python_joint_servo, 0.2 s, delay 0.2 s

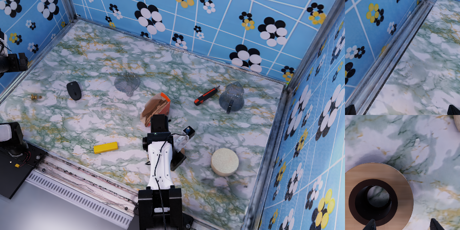R joints 27 61 33 -49 17 49, 192 -265 66, 32 -17 -93, -42 -91 2, 51. L joints 30 53 42 -28 0 0, 260 453 190, 66 38 -65, 50 -87 -1, 93. Camera -190 -422 1011, 49 21 -85, 40 -92 0
right.servo_j([0.478, 1.058, 0.572, -0.856, 0.300, 0.850])
right.gripper.move(0.051)
left.servo_j([0.530, 0.931, 0.725, -0.493, 0.007, 0.005])
left.gripper.move(0.093)

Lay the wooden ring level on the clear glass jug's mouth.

right.servo_j([0.430, 1.115, 0.508, -0.705, 0.280, 0.790])
right.gripper.move(0.050)
